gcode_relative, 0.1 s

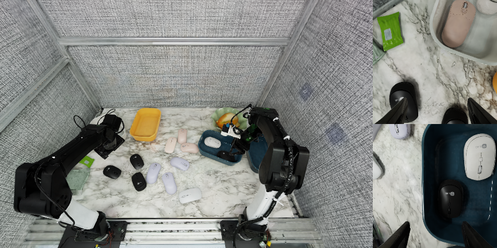R 328 -289 132, -6 43 -90, 88 -41 -25, 66. L 343 333 111, 25 34 -91, 83 -56 2, 76. Camera -59 -53 797, 64 0 -77, 0 -100 0

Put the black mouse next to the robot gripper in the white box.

T1 G91 G1 X0.0 Y0.0 Z0.0 A0.0 B0.0 C0.0 S64.6
T2 G91 G1 X-19.0 Y-6.4 Z-14.0 A0.5 B0.1 C1.5 S76.6
